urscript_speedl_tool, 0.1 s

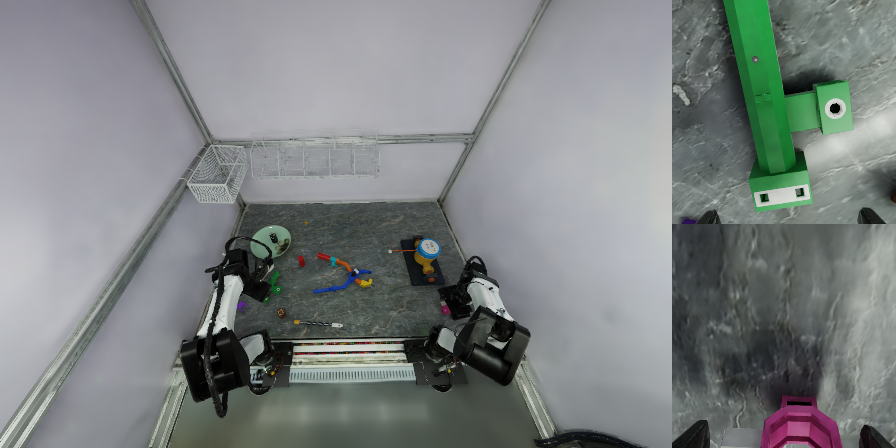R 429 857 258, 1 100 1, 22 0 -98, 70. L -303 803 307, 8 98 19, 90 1 -43, 62. Camera 889, -1 78 62, 100 1 0

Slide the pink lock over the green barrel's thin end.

speedl(in_tool([0.000, 0.000, 0.000, 0.00, 0.00, 0.00]), a=5) # right
rq_move(62) # right
speedl(in_tool([-0.046, 0.006, 0.013, 0.05, 0.01, -0.19]), a=5) # left
rq_move(86) # left
